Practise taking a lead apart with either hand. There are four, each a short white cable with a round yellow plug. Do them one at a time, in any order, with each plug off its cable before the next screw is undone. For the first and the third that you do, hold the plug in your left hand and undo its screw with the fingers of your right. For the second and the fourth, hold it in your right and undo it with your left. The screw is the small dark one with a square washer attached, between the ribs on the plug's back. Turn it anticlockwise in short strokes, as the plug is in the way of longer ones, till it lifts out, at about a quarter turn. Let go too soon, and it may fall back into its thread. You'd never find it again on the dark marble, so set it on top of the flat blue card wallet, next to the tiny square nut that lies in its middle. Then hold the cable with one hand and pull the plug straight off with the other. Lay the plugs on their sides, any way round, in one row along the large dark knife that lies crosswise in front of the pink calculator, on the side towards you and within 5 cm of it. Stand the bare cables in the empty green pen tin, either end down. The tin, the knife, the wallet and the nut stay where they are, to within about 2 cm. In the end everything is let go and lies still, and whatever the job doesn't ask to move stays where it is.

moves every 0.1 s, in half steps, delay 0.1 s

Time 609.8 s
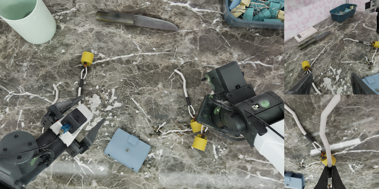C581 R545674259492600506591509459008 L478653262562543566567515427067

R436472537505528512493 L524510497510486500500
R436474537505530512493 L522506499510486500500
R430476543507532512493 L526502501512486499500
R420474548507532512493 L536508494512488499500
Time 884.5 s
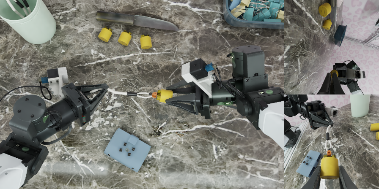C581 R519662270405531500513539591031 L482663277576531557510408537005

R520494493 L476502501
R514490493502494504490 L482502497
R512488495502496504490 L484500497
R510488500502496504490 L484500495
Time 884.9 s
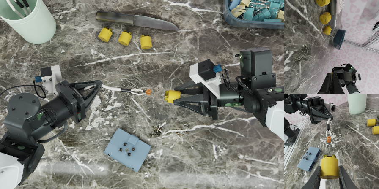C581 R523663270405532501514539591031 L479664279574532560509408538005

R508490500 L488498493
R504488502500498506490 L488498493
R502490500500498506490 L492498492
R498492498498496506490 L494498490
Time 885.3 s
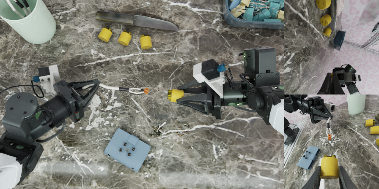C581 R525663270406533501515538591031 L478664280573532561509408538005

R498492496498496506490 L494498490
R498492498498496506490 L494498490
R498492498498498506490 L494500492
R498494500498498506490 L496502494
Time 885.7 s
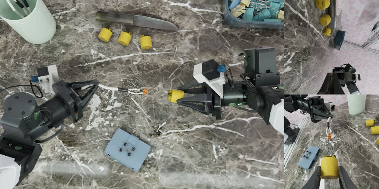C581 R525662270405532501514538591031 L478663279573532560510408537005

L500504496
hold
hold
R500506500
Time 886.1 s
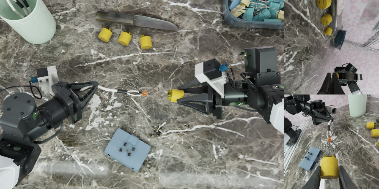C581 R525661270405530500512538592031 L477664279573533559511408538005

R500506500
hold
hold
hold
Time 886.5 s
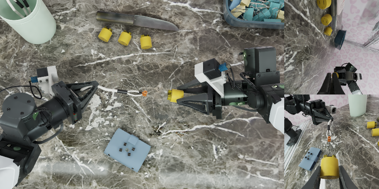C581 R525662270405530500512539591031 L477664279573533559511408537005

hold
R501502524502512494490 L490508494498502510496
R500504546506526490490 L481516489497502520496
R501510570505550482490 L461500488502504538496
R502510582507570478490 L445484491506504552496
R505504596511586471490 L430452501517504563496
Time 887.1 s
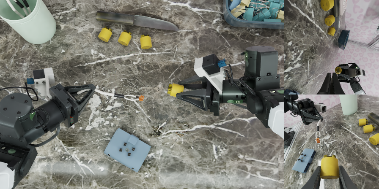C581 R525665274407535511525540588031 L474663276571539558520409537005

R505496606517596469490 L422434508523504571496
R509500610516604467490 L416434508524504577496
R519504607516608467490 L414440506522504581496
R525506605516610467490 L414444508522504583496
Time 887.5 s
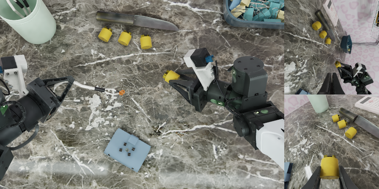C581 R523670284425550543562532572031 L464648279559548566547414520005

R531508603518610467490 L414440510522502583496
R529516601519608469490 L415434514524502583496
R525520603521604469490 L413426516526502583496
R519520597523592475490 L411420520526502583496
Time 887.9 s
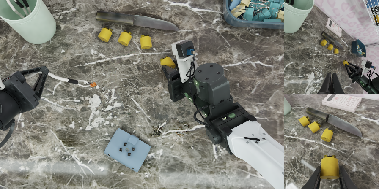C581 R521677295459561568590515540031 L453636281541555572576435507005

R514522587523580479490 L411416524526502581496
R515522567519560485490 L413412532526502579496
R514520547516544489490 L416412538526502577496
R515508529514530495490 L420420552521500573496
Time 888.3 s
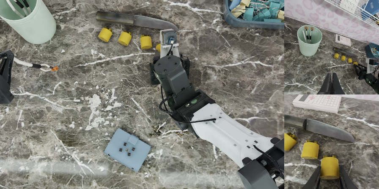C581 R518685306488560579599503513031 L441620285523554581594466496005

R515506519512522497490 L425426564515498567496
R514508509508516498490 L442444593506498550496
R512510505506514496490 L457456614500496534496
R512510501504512496490 L474486631495496520496
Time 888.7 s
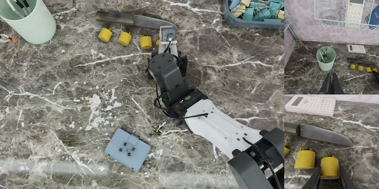C581 R518686309493557582600502507031 L432607297509549587600494493005

R514508499504512496490 L486510637492496510496
R514510497504510496490 L490548625492496506496
R514508497504510496490 L491570613494496504496
R514508497504510496490 L490600581492496504496
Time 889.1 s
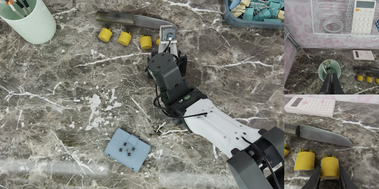C581 R518686310494557582600502506031 L431610317507553584600499493005

R512508495502510496490 L489608565494494504496
R512508495502508496490 L488622551490494502496
R512508495500506496490 L490638545484494503496
R510508496 L490640545480496503496
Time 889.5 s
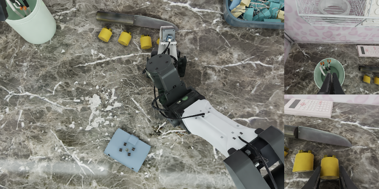C581 R519686310497555583600502503031 L431628324506560580600499493005

R508508496 L490638541476496503496
R506508496 L490604535482496503496
R504508496 L489576529486496503496
R502508496 L489538527494496502496
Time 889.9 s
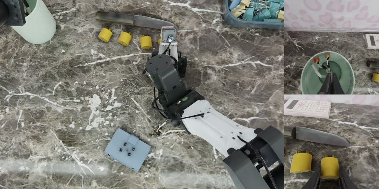C581 R519686310498555584600501501031 L431649328506571571600499493005

R502508496 L489516525
R502506496 L489506521
R502506496 L491508516
R500508496 L491508516
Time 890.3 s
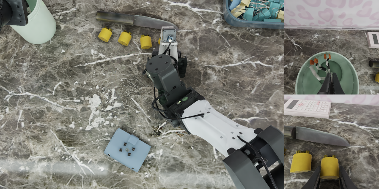C581 R519686310498555584600501501031 L431651329506572570600499493005

R502506496 L489508517
R502506496 L491508516
R502506496 L490510510
R500506496 L492508506
R502506496 L496504502
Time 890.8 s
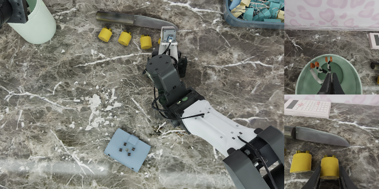C581 R519686310498555584600501501031 L430652330505572570600499494005

R502506496 L498498502
R502506496
R500504496
R500504498
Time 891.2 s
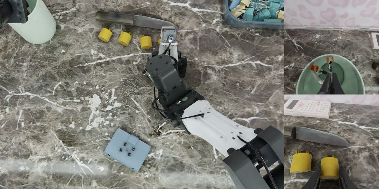C581 R519686310498555584600501501031 L430653331504572569600500495005

R500504498
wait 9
R500502498498498500514 L500498502500500500540
R500502498498498500514 L500498500500500500540
R500502498498500500513 L500500500500500500527
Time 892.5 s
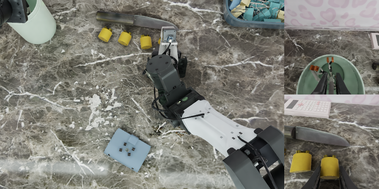C581 R520688309499557582600500502037 L430652331504571570600500495030

R491476514508500506500 L500504498
R491478514508500506500 L500504498
R491478514508500506500 L500506498
R494468506504500504500 L499496486496500500500
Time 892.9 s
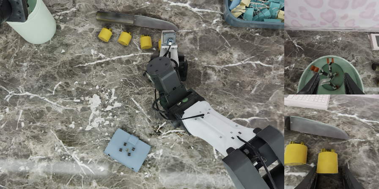C581 R521689307500559581600498502043 L430652331504571570600500495044

R498460500502500502500 L499486474492500500500
R499424482 L500452450494500500500
R498388464502498502500 L499414430
R510378451502496504500 L498398414504500500500
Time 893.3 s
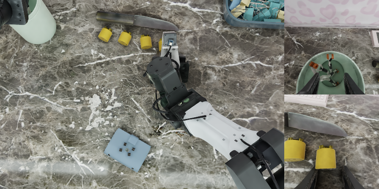C581 R523689304501563578600495502043 L430652328504574567600500495044

R510368457506496510500 L497404404506500500500
R514370461511496514500 L497436398504500500500
R505394484513498515500 L498478424
R509402482513496515500 L502506422492500500500
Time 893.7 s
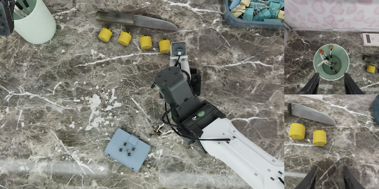C581 R528680292502569572599491506043 L430636317504569572600500495044

R513404479513496515500 L508514416490502500500
R522396467511496514500 L511514397490504500500
R511394485517496515500 L508496420
R513394487517496515500 L514492419498504500500
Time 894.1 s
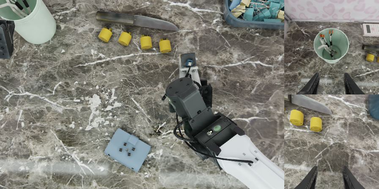C581 R532675283500574567599491509043 L429639305504573569600500495044

R521404481513496513500 L522502415494504500500
R531404469509496514500 L527516401490506502500
R519408483513496513500 L522510417492504500500
R519408479513496513500 L518510417492504500500
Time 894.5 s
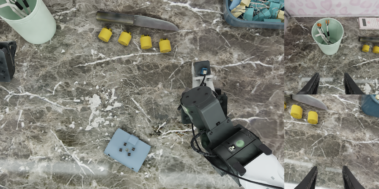C581 R538668275499577564599493511043 L432638294505573568600500492044

R523414473511494512500 L518514411490502500500
R532412462509494512500 L523522397488504501500
R523416479513496511500 L518516415490502500500
R521416477513494511500 L516516415490502500500
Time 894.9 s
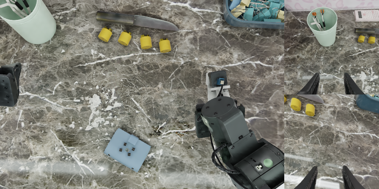C581 R544662267497580560599494513043 L435639282507575566599501489044

R523420473511494512500 L516520411488502501500
R530412465511494512500 L521528395486504501500
R519416479515494511500 L514522413488502501500
R517416485517494511500 L512518423490500500500
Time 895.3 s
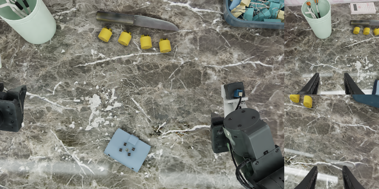C581 R551658258496583555599495516043 L438639271509576565599500487044

R514416493519494513500 L511522431490500502500
R512408499523496515500 L513526429488502503500
R506402506527496515500 L509522434490502502500
R501408512527496515500 L503518444492500502500
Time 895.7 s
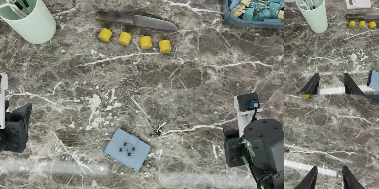C581 R556654251495586551598496518043 L441639262510577564599500484044

R499418518527498513500 L502520454492498502500
R497420524529500513500 L502520462492500502500
R495418528533500514500 L502520466492500500500
R496412532535500514500 L502518468494502500500
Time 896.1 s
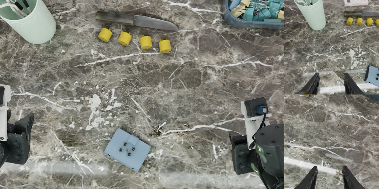C581 R558652248494587549598496518043 L443639258511577563599500483044

R496410536537502516500 L502516468
R496410536537502514500 L504514468
R494414536537502514500 L505514472494502502500
R492420536535500512500 L499516476494500502500
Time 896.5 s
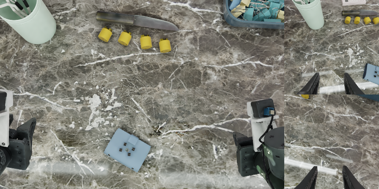C581 R559650248494586550598497517043 L444639256512577563598500481044

R490422537535500512500 L495518478
R490424539535500512500 L495516480
R490424539535500514500 L495516480
R488424539535502514500 L495516482
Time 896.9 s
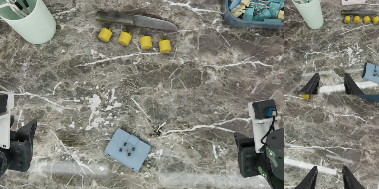C581 R560649248494586551598497517043 L444639255512577563598500481044

R488432537533500512500 L495514484
R487452531524500509500 L498510490
R491476522514500505500 L500504496
R495490514508500504500
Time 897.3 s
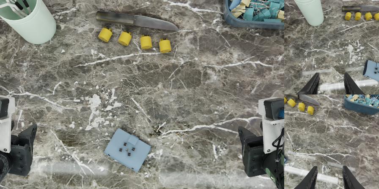C581 R559641251490579561599500517043 L444641253511578561598500482044

R496494510
R498498504
hold
hold
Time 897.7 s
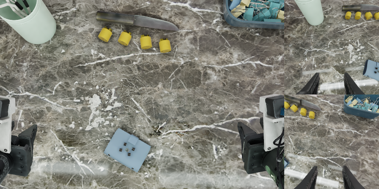C581 R558639253489576563599500517043 L444641253511578561598500482044

R502504498
R502504498
R502504498
R500504498
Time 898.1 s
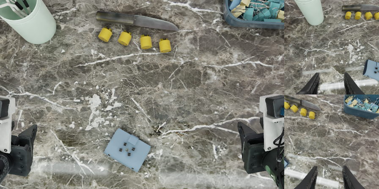C581 R558639253489576564599500517043 L444641253511578561598500482044

R502504498
R500504498
R500504498
R500504498
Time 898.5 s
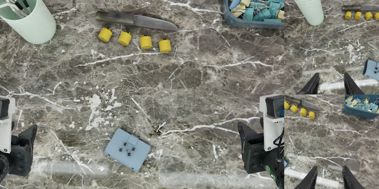C581 R558639253489576564599500517043 L444641253511578561598500482044

R500504498
hold
R500504498
hold
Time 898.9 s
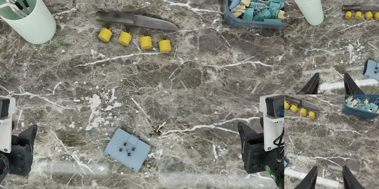C581 R558639253489576564599500517043 L444641253511578561598500482044

done
